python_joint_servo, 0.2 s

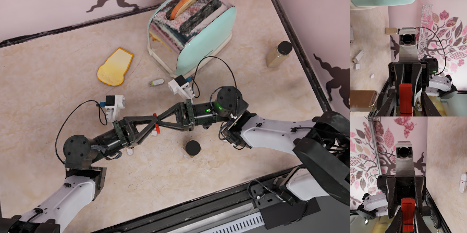R joints 28 103 35 64 -54 89, 289 2 169, 15 99 -4, -4 -3 -100, 16. L joints -24 103 32 70 57 -91, 291 21 173, 16 -99 -1, 1 -1 100, 33. Camera 164 7 750, 21 -8 -97, -30 -95 1
right.servo_j([0.496, 1.792, 0.609, 1.114, -0.935, 1.547])
right.gripper.move(0.016)
left.servo_j([-0.414, 1.789, 0.562, 1.220, 0.993, -1.585])
left.gripper.move(0.033)

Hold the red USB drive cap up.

right.servo_j([0.485, 1.784, 0.611, 1.102, -0.880, 1.520])
right.gripper.move(0.000)
left.servo_j([-0.324, 1.742, 0.508, 1.208, 1.122, -1.569])
left.gripper.move(0.034)
